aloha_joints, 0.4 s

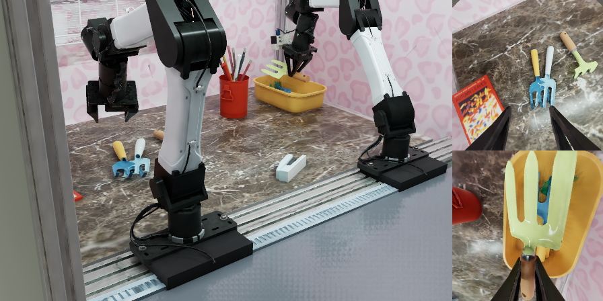R joints -14 131 125 -72 -6 -19, 483 -407 123, 22 6 -97, 11 -99 -4, 21. L joints 1 78 56 -37 9 21, 340 284 154, 52 -15 -84, -37 -93 -6, 58. Camera -725 739 562, 74 -54 -40, -59 -81 1
[0.015, 1.354, 0.983, -0.645, 0.160, 0.372, 0.60, -0.241, 2.295, 2.176, -1.252, -0.105, -0.340, 0.21]

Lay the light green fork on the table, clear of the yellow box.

[0.015, 1.354, 0.983, -0.645, 0.160, 0.372, 0.60, -0.242, 2.299, 2.179, -1.250, -0.115, -0.342, 0.00]
